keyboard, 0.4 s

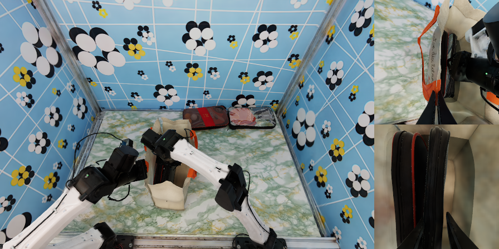R -73 754 410, 3 94 33, 100 1 -10, 35. L -169 672 332, 29 76 58, 93 -37 2, 3. Camera 914, 0 78 63, 100 1 0

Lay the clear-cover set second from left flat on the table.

R> a3 f12 L> x3
